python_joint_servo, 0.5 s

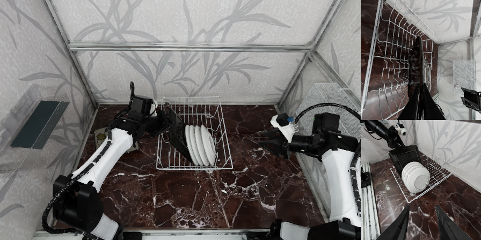R joints -18 71 75 -67 -56 -58, 283 -250 295, 49 72 -49, 82 -57 -1, 48. L joints -19 89 79 -31 25 -49, 392 97 254, 52 -62 -59, 7 -66 75, 7. Camera -117 65 882, 64 -1 -77, 0 -100 1
right.servo_j([-0.314, 1.247, 1.311, -1.162, -0.985, -1.008])
right.gripper.move(0.048)
left.servo_j([-0.329, 1.546, 1.380, -0.537, 0.432, -0.852])
left.gripper.move(0.007)

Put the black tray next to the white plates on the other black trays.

right.gripper.move(0.047)
left.servo_j([-0.345, 1.518, 1.768, -0.889, 0.272, -0.660])
left.gripper.move(0.000)
